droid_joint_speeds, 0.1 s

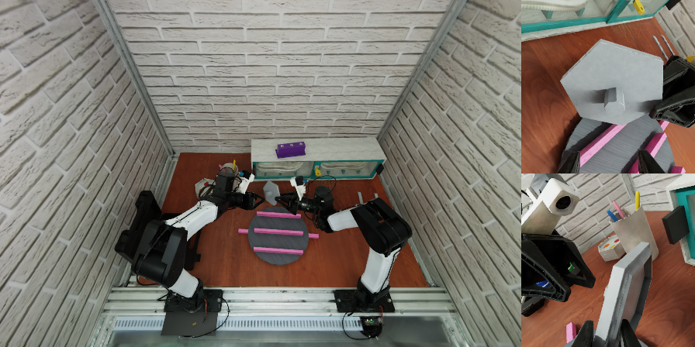R joints 25 109 41 60 -45 22, 356 -11 130, 35 93 -10, 81 -35 -47, 18. L joints -18 89 51 -4 36 -11, 347 78 134, 38 -76 -53, -54 -65 54, 45. Camera -117 65 879, 63 0 -78, 0 -100 0

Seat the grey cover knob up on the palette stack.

[-0.08, 0.12, 0.00, 0.25, -0.08, 0.30, 1.00, -0.08, 0.06, 0.00, 0.17, -0.07, -0.16, 0.49]
